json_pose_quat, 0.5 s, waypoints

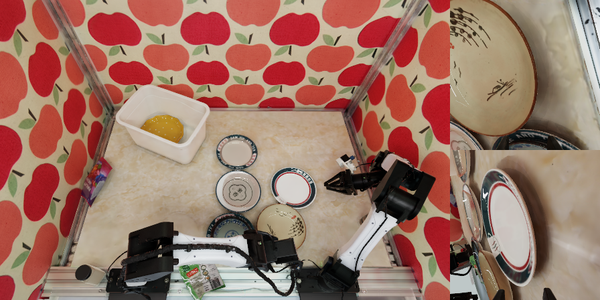R 320 -371 58, 10 82 -57, -4 -57 -82, 32. L 92 -106 80, 31 -27 -91, -86 32 -39, 33. Camera -86 37 946, 54 -1 -84, 0 -100 1
{"right": {"position": [0.320, -0.371, 0.058], "rotation": [0.464, -0.884, 0.041, -0.036], "gripper": 0.032}, "left": {"position": [0.092, -0.106, 0.080], "rotation": [0.057, -0.544, 0.812, -0.204], "gripper": 0.033}}

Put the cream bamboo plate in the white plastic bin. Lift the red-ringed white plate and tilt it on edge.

{"right": {"position": [0.317, -0.370, 0.058], "rotation": [0.470, -0.881, 0.046, -0.023]}, "left": {"position": [0.075, -0.121, 0.076], "rotation": [0.102, -0.487, 0.834, -0.239]}}
